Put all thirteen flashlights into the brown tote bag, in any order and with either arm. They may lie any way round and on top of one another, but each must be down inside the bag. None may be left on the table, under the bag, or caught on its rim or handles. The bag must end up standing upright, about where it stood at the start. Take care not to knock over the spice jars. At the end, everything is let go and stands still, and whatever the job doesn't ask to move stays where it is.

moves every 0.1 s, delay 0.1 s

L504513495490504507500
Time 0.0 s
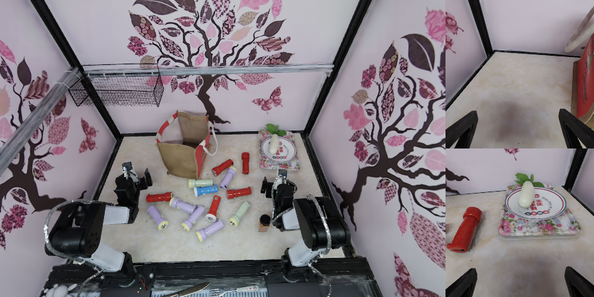C550 R561706373508533594600502491094 L398697379477528593597504523093

L508527490480508514500
L519533482470516522500
L530531477465524527500
L543518474464533530500
L549511471463538530500
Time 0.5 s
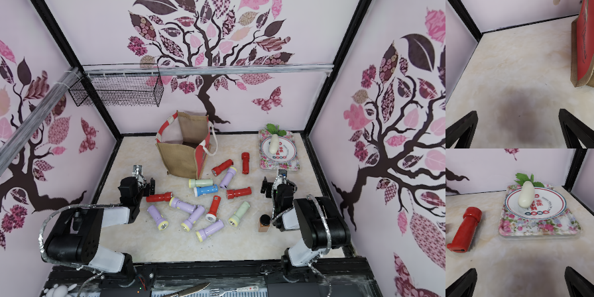C550 R561706373508533594600502491094 L405706373484552584596530500093

L552508465461542529500
L552506459460545528500
L550505453460547527500
L549504449461549526500
L546502447462550525489
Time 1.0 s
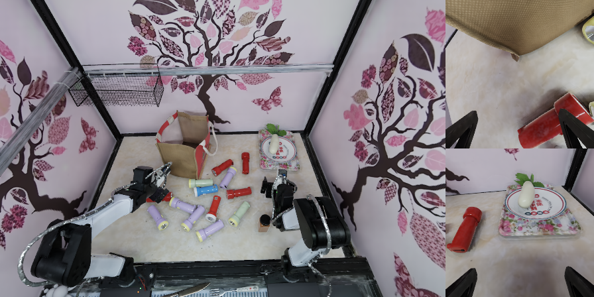C550 R561706373508533594600502491094 L425703366501577564570545444093

L544503446462551524489
L542506444462552523482
L540506442463554522487
L540504447467551518482
L540501452470548515488
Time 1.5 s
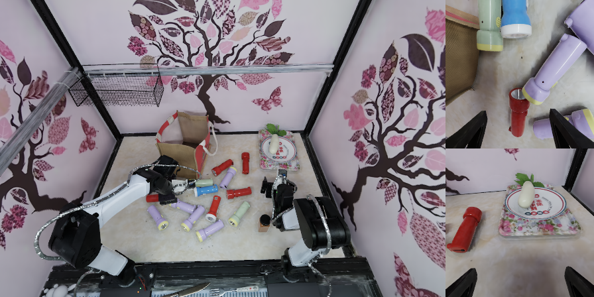C550 R561706373508533594600502491094 L447702353505596526508526404069

L538505465478538510493
L535509475484530507500
L519514478487519505500
L505516480489511505500
L498510484492505503500
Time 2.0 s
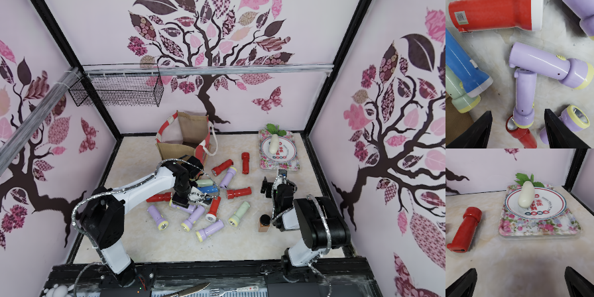C550 R561706373508533594600502491094 L462705346501600506466506406060

L497505487494503502500
L496504488494502502500
L496504488494502502500
L496504488494502502500
L496504488494502502500
L496504489494502502500
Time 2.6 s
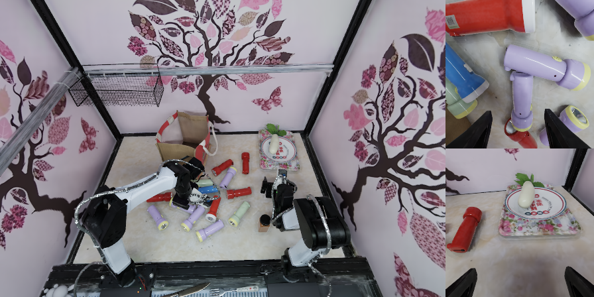C550 R561706373508533594600502491094 L462706345500600504464503407060

L497504491496501501500
L498503494497501501500
L499501497
hold
L501499501
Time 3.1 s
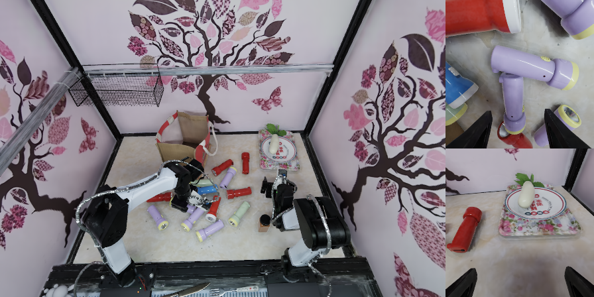C550 R561706373508533594600502491094 L461707342498600499462498407060

L502499502
L502499502
L501499502
L501498502
L501498502
L501498502
L501498502
L501498502
L501498502
L501499501
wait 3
L497506504
L493513507
L489519511
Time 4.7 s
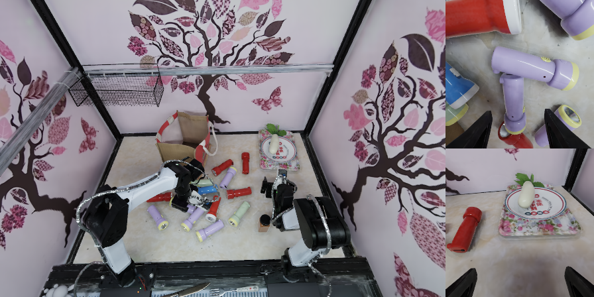C550 R561706373508533594600502491094 L462707342498600499462499407060

L483525513
L484539510
L489549507
L494550503
L497544503
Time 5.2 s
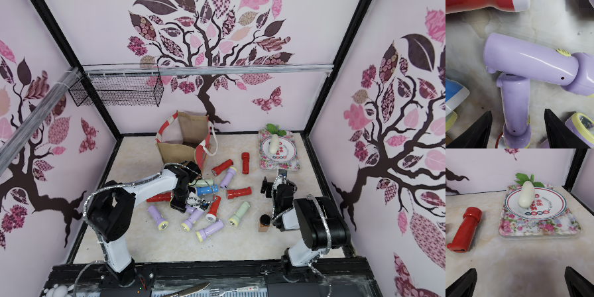C550 R561706373508533594600502491094 L457721344497600497462496407060

L498530504503500498500
L498521504503499498500
L498513503502499498460
L497509502501499499460
L495509499499499500460
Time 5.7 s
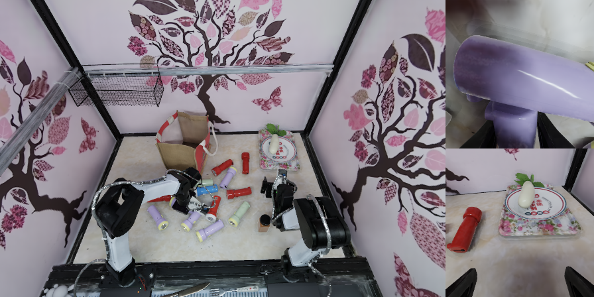C550 R561706373508533594600502491094 L458727345499600500462499408038

L495509499499499500466
L495509499499499500466
L495509499499499500466
L495509499
L495509499
L495509499
L495509499
L495509499
L495509499
L495509499
L495509499
L496498493497498502490
L496487487495496504490
L500469492497494504490
L505451500500492503490
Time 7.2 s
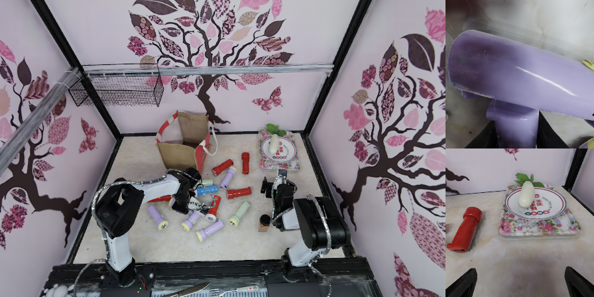C550 R561706373508533594600502491094 L457726344498600497463497407035

L507431520507488499490
L503418533513484496490
L495411541517481494490
L486411545519478493490
L483413547520478492490
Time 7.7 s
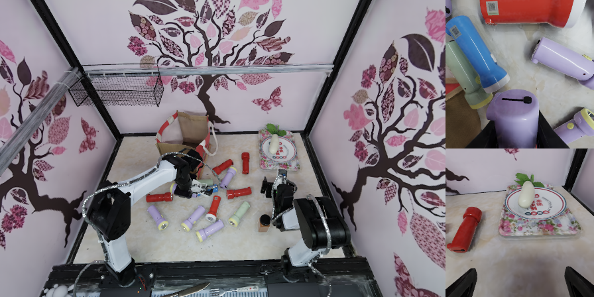C550 R561706373508533594600502491094 L462701356504599510477511403035

L485413548522479490490
L488411551525481488490
L490409554529482487490
L491408560532483486490
L493410566534485485490
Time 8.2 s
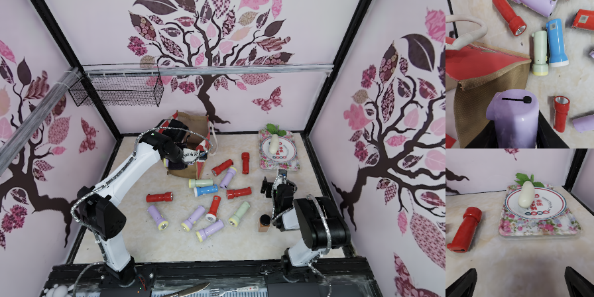C550 R561706373508533594600502491094 L460670377514591539502540408035

L498421578534486482490
L503435589533486480490
L507466594525486476490
L510486595519487471490
L509515583508489468490
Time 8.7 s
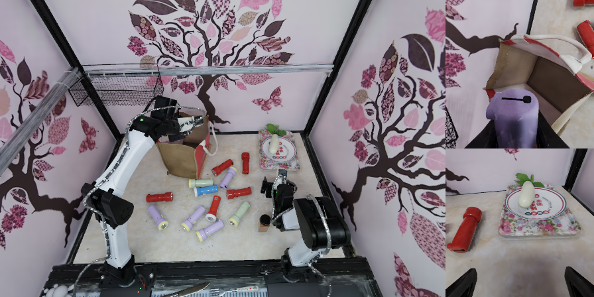C550 R561706373508533594600502491094 L460650406522569569527564428035

L508532573501491467490
L505551549492496472490
L504562533486499478490
L500567510480504485490
L497571496477507491490
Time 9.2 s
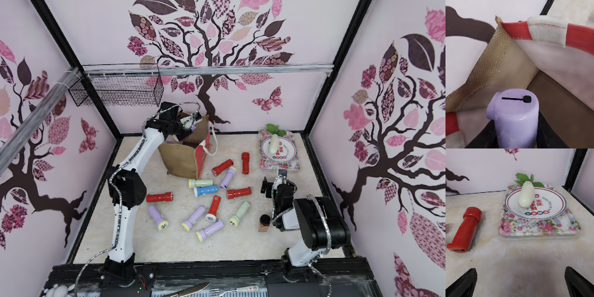C550 R561706373508533594600502491094 L459677426534571561549542424035

L492566486476508494490
L489561483477507496490
L491548487483506497490
L493540490487504498490
L498530495492503498490
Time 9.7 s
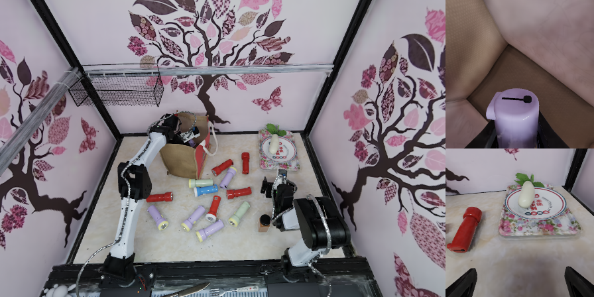C550 R561706373508533594600502491094 L455707422540585534547513412035

L502524500496502498490
L503518503498502498490
L504513505
L504506505
L503504503
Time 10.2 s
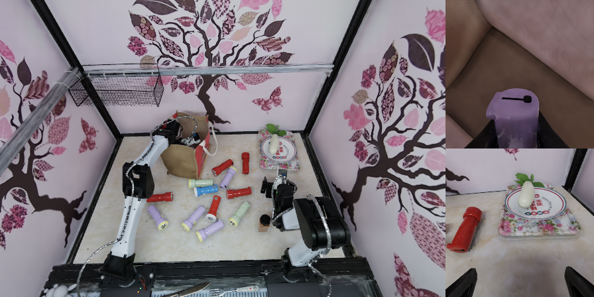C550 R561706373508533594600502491094 L455716420541587527545506411035

L503504503
L503504503
L502504503
L502504503
L502504503
L501505502
L500505501
L500505500
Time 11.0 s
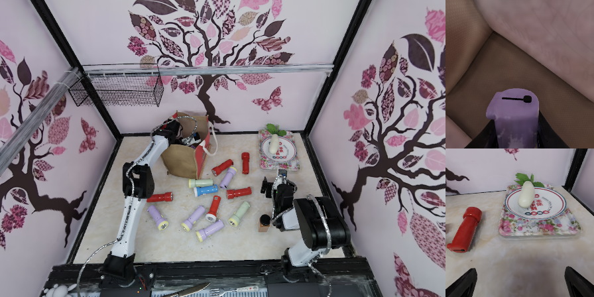C550 R561706373508533594600502491094 L456716421543586528544507411035

L499506499
L499506499
L499506499
L499506499
L499498500500500500534
L499490500501500500534
L499490500501500500530
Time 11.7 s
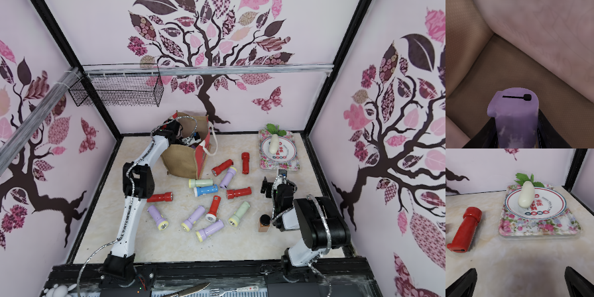C550 R561706373508533594600502491094 L456716422543586528544507411052

L499484501
L497476502503497500500
L495469503503494499500
L493446516508482496500
L490423529513471494500
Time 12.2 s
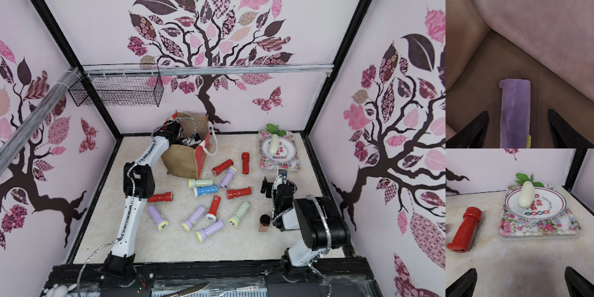C550 R561706373508533594600502491094 L456718421543586527545505411068

L496394536518460488500
L503370539523453483500
L505363524520451477500
L507368509514452473500
L495381486509459478500
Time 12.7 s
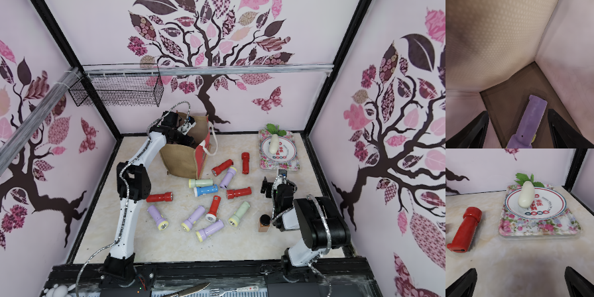C550 R561706373508533594600502491094 L456694430536576554580504440068

L480391471506466484500
L468407447502475494500
L464417430500482502500
L463438415496486506500
L462455408493488508500
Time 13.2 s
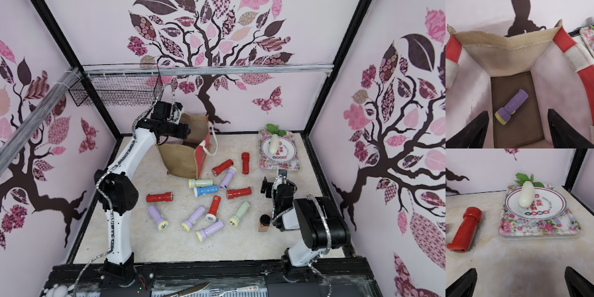C550 R561706373508533594600502491094 L450664413527573563594494467068

L463480407487485505500
L465497410483482502500
L465515417479475497496
L465527422477469495500
L464534427476462493495
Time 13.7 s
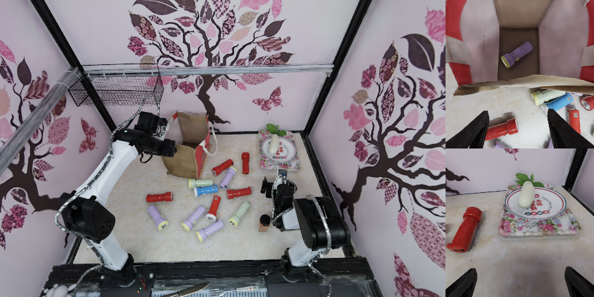C550 R561706373508533594600502491094 L439670380516588544598488487065

L465537431476457493500
L463539435478452494500
L463540438479450496500
L465541443482453499500
L467541448485458501500
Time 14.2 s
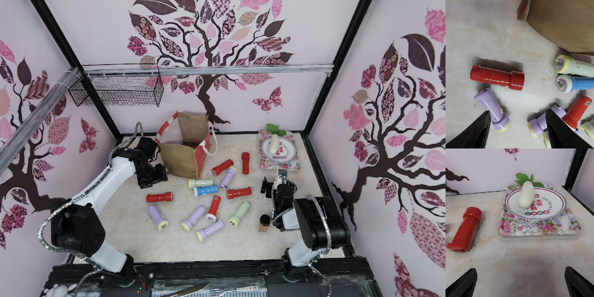C550 R561706373508533594600502491094 L430692357508598517592486536063

L473537458489468503500
L478532468493477504500
L485518480498485504500
L488511486500491504500
L491500493502494504500
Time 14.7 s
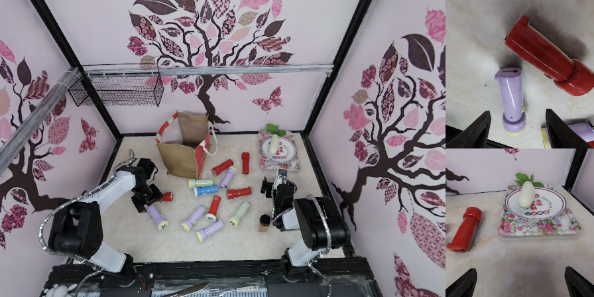C550 R561706373508533594600502491094 L422711341504600498577498564063

L492494497503496504500
L492491499503496504500
L492491498503496504500
L492491497502497504500
L492491496502497504500
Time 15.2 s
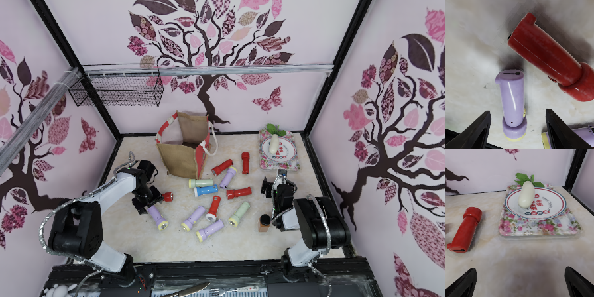C550 R561706373508533594600502491094 L422712341505600498575498566063

L492491496502497504500
L493492495501498503500
L495495495
L497499496
L499501497
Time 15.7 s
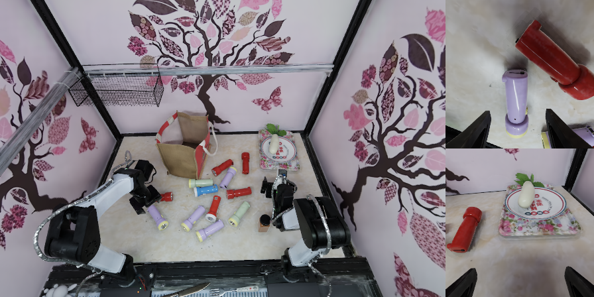C550 R561706373508533594600502491094 L420710341502600501574498568063

hold
hold
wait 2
L504511498
L507521495500501500500
L508533495
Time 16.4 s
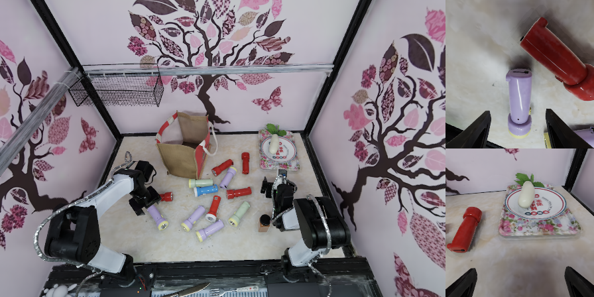C550 R561706373508533594600502491094 L420712339501600499573500568063

L509538501
L507536507503502499500
L506531511504501499500
L506520513505501499500
L506512512505501499500
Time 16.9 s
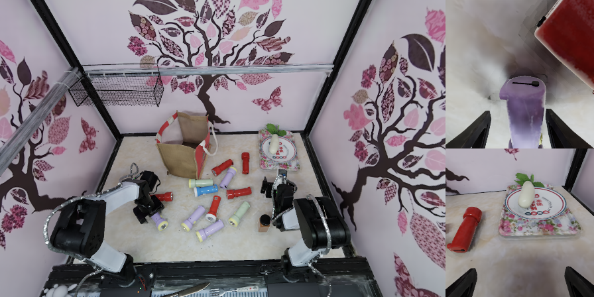C550 R561706373508533594600502491094 L421724335500600496574502568063

L505507510504501499460
L505505507502501499460
L504505505501501499460
L504505504501501500466
L504504504501501500466
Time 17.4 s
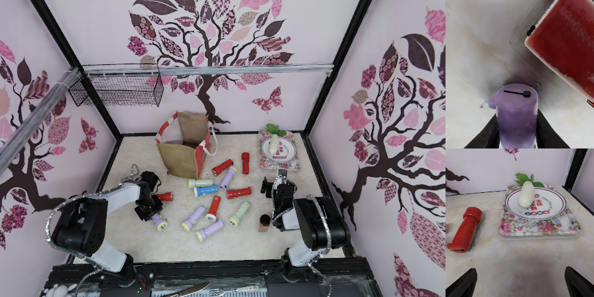C550 R561706373508533594600502491094 L421725337501600499574500568036

L504504502500501500466
L503504503
L502504503
L502504503
L502504503
L502504503
L502504503
L502504502
L502504502
L500496494496501500490
L497487485493501501490
L500470493496504500490
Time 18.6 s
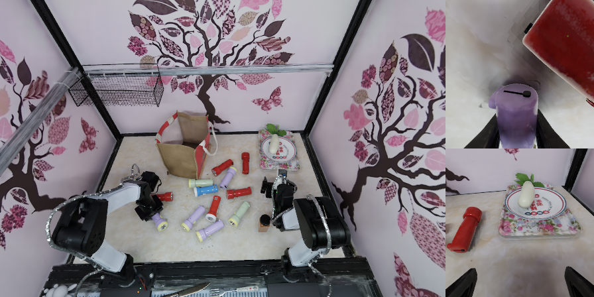C550 R561706373508533594600502491094 L421725337501600499574501567036

L503454504500506499490
L512435531510510497490
L518426546517513495490
L523425552520515495490
L525426552521516495490
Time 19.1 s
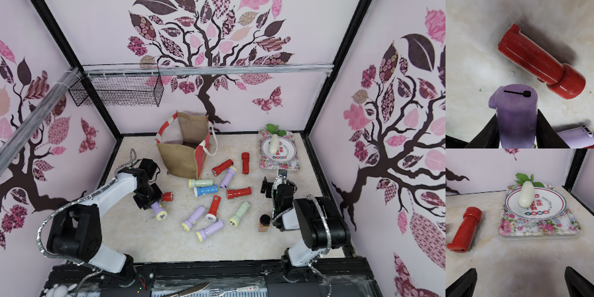C550 R561706373508533594600502491094 L424707347503600508578493562036

L526426551522514494490
L527426553524513493490
L530428555524511492490
L532430556524509490490
L534429558525507488490
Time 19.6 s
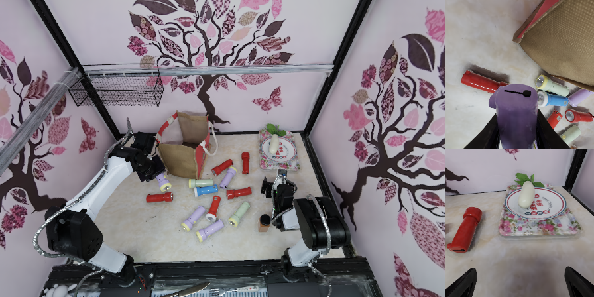C550 R561706373508533594600502491094 L433679368511592537584472546036

L535426559527506485490
L535422563529505484490
L535420567531504483490
L535426572532506487490
L535431576533508492490
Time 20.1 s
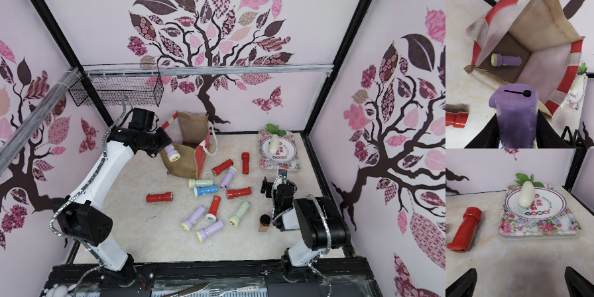C550 R561706373508533594600502491094 L443656391524575561580449532036

L536454574531516502490
L536472571529523511490
L530505560520526515490
L526528553513526516490
L517550535502522514490
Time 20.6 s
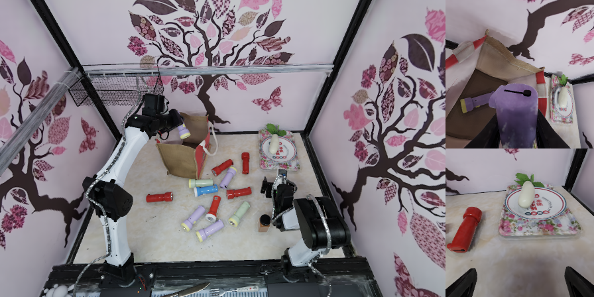C550 R561706373508533594600502491094 L453653417531562572586450506036

L510562523494517511490
L503566506487513509490
L497566497483511508490
L493566489481509507490
L491566485479509506490
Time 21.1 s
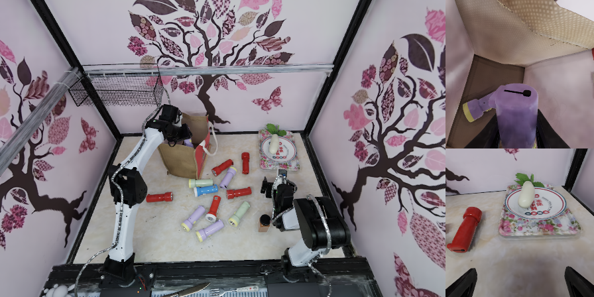C550 R561706373508533594600502491094 L455685422531580552593464500036

L492562484480508505490
L495557487483507504490
L497546490487505502490
L500535494491504500490
L502525499495504499490
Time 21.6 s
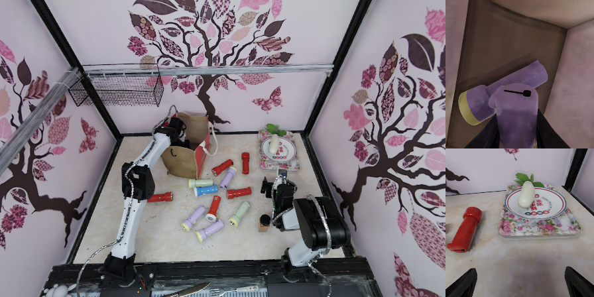C550 R561706373508533594600502491094 L452713415525593526596473504036

L503520503498503498490
L503520503498503498490
L503525500497503498490
L503525500497503499490
L502524497496503499490
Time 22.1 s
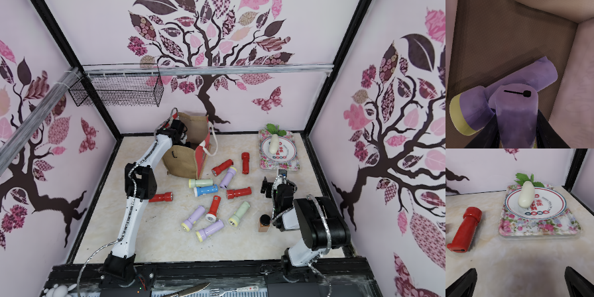C550 R561706373508533594600502491094 L453716416525594524596473504036

L501524496495503499490
L501524496495502499490
L501524496495502499490
L500524494495502500490
L500524494495502500490
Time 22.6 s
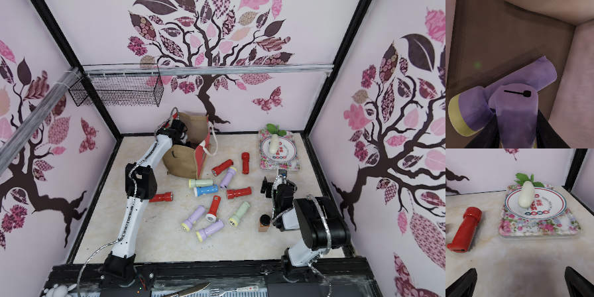C550 R561706373508533594600502491094 L453716417526593525596473503036

L499524494495502500490
L498523493494501501490
L497523492494501501490
L496523491493500502490
L496523490493500502490
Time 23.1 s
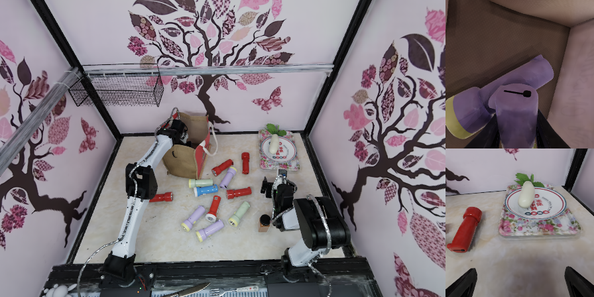C550 R561706373508533594600502491094 L454717418528592526596471501036

L496522491493500502490
L495522490493500502490
L496522490493500502490
L495522490493500502490
L495522490493500502490
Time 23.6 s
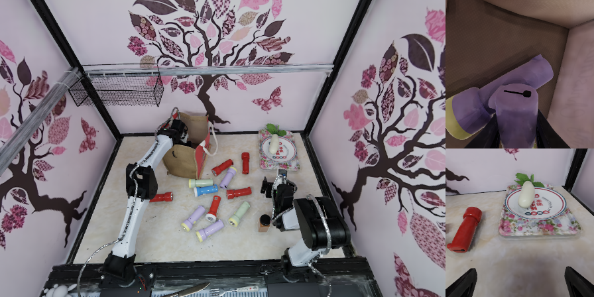C550 R561706373508533594600502491094 L454717418529592526595470500036

L496507492496500501526
L496491495499500501526
L496492495499500501523
L497485500
L497477504505500500500
L496471504506500500500
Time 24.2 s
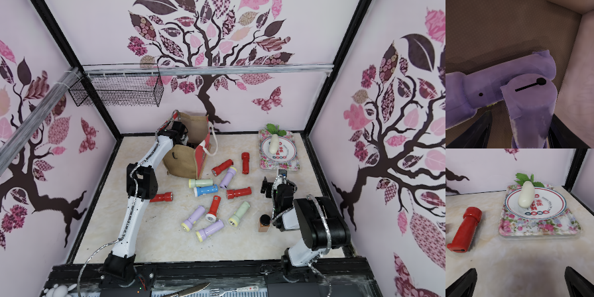C550 R561706373508533594600502491094 L454720415528594521596471502060

L495448516515499500500
L495425529524497500500
L496396540535497499500
L497371549544496499500
L496362543546497501500
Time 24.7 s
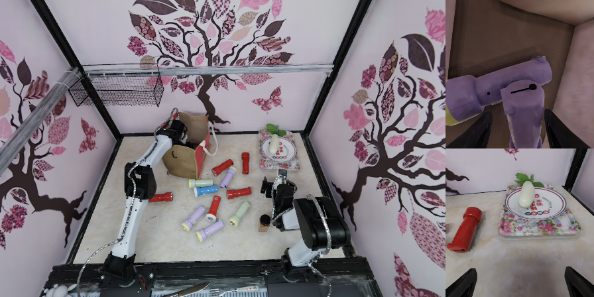C550 R561706373508533594600502491094 L453713418526592530596473501060

L494363536545497503500
L490379512535500508500
L486392492527503512500
L485405464515509516500
L486413444507513518500
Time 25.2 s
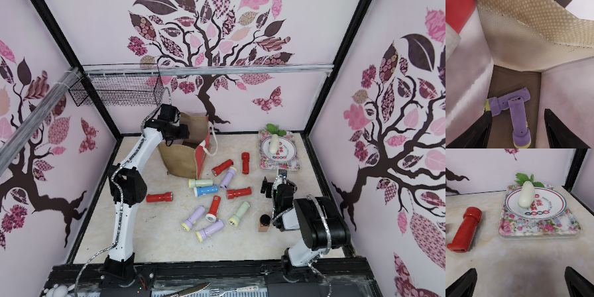C550 R561706373508533594600502491094 L448681424519579559598482493060

L485423428501520520500
L483434418498525522500
L480456415495531524500
L479474416493536526500
L477498424490539525500
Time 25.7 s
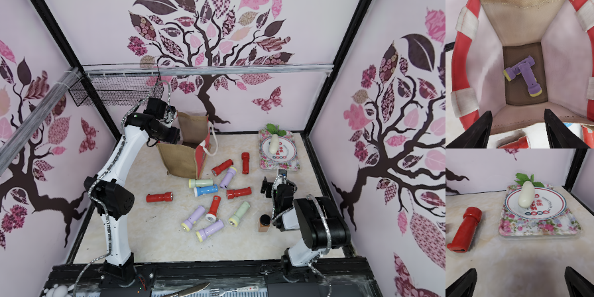C550 R561706373508533594600502491094 L442663396513588547593506463060

L475514433489541524500
L474529443488543521500
L472535451489544519500
L471537461492548516500
L474538468494553513500
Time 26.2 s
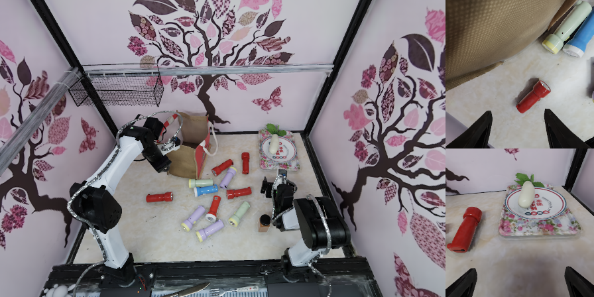C550 R561706373508533594600502491094 L432685371503599513559508420060

L479538477498551508500
L482539483500547505500
L487534488502534502500
L490528492504523500500
L495514498506513499500
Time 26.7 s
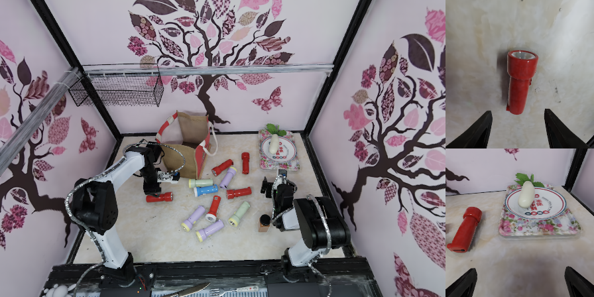C550 R561706373508533594600502491094 L424709357499600494514494401060

L497506500506507499500
L499494506507504499500
L499489508507502499500
L500487508507501499500
L500486507506501499500
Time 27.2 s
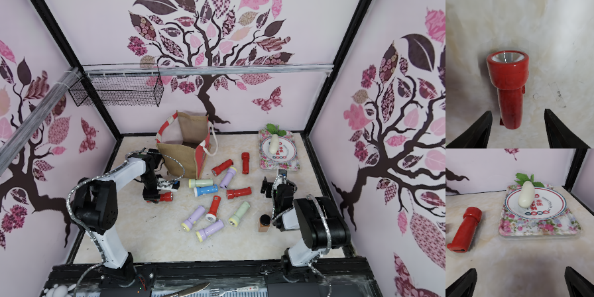C550 R561706373508533594600502491094 L423714356498600494508494401060

L500486506506500499500
L499486506506500499500
L499487506506500499500
L500488505505500499500
L500492503503500499500
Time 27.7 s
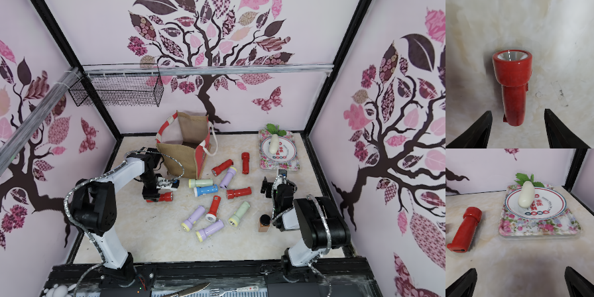C550 R561706373508533594600502491094 L423711357499600498508498400060

L500497501
hold
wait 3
L498511501
L495521502
L495535501
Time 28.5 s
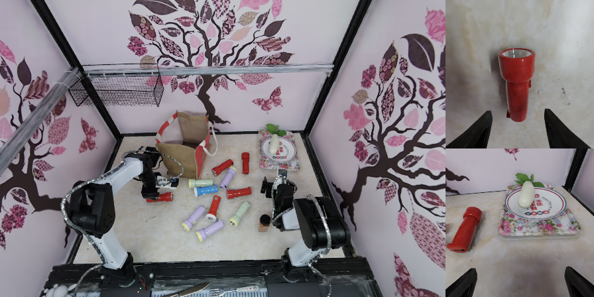C550 R561706373508533594600502491094 L423711358499600500508500400060

L496545500
L499546500
L500541501
L501528502
L501520502
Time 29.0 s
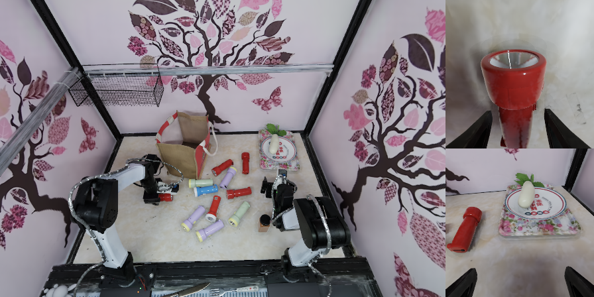C550 R561706373508533594600502491094 L421723358499600499508499400060

L501515500499500500460
L501514497497500500460
L500513495496500500460
L500513494496500500466
L500513494496500500466
